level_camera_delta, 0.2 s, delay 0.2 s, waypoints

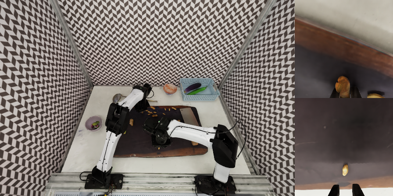R 79 785 280, 0 100 1, 100 0 3, 18. L -35 819 546, -2 100 8, 91 -1 40, 13. Camera 865, 1 77 63, 100 -1 0

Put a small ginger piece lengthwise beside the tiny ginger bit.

R530490540501489501514 L500480495498500501487
